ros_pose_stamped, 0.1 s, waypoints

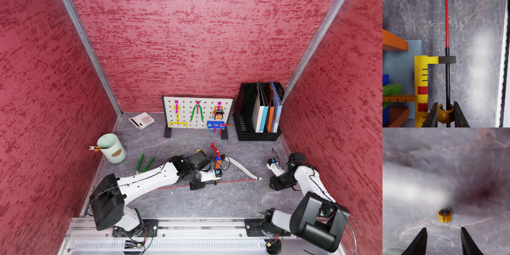R 181 -389 53, 10 3 -99, 26 -96 0, 42. L 171 -6 125, 9 -42 -90, -99 -9 -6, 21. Camera -111 64 879, 63 -2 -77, -1 -100 2
right_pose: {position: {x: 0.1814, y: -0.3891, z: 0.0530}, orientation: {x: -0.990, y: -0.132, z: -0.050, w: 0.007}}
right_gripper: {position: 0.0416}
left_pose: {position: {x: 0.1713, y: -0.0057, z: 0.1252}, orientation: {x: 0.714, y: -0.664, z: 0.181, w: 0.129}}
left_gripper: {position: 0.0214}

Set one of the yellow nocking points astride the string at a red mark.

right_pose: {position: {x: 0.1814, y: -0.3893, z: 0.0530}, orientation: {x: -0.990, y: -0.129, z: -0.048, w: 0.006}}
right_gripper: {position: 0.0423}
left_pose: {position: {x: 0.1693, y: -0.0056, z: 0.1097}, orientation: {x: 0.718, y: -0.665, z: 0.165, w: 0.126}}
left_gripper: {position: 0.0000}
